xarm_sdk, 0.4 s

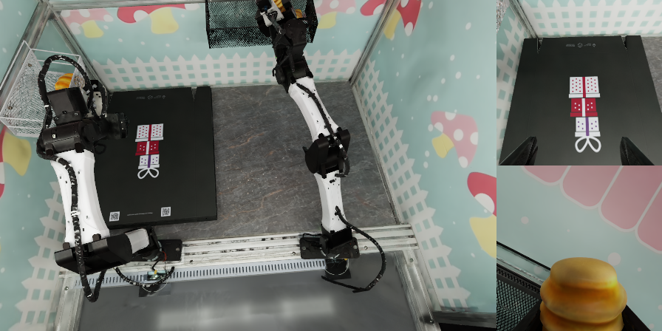R 628 -94 493, 91 21 35, 0 -86 51, 57. L 307 372 325, 70 8 -71, 5 -100 -6, 72. Camera -166 -7 965, 46 -2 -89, -2 -100 1
right.set_servo_cartesian([627.5, -94.5, 492.9, 55.7, -51.7, 131.1])
right.set_gripper_position(524)
left.set_servo_cartesian([307.5, 371.7, 325.1, -175.4, -44.7, -0.3])
left.set_gripper_position(657)

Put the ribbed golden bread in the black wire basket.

right.set_servo_cartesian([639.8, -88.6, 473.3, 48.8, -62.1, 141.8])
right.set_gripper_position(471)
left.set_servo_cartesian([290.3, 349.8, 274.1, -176.6, -39.9, -6.6])
left.set_gripper_position(658)
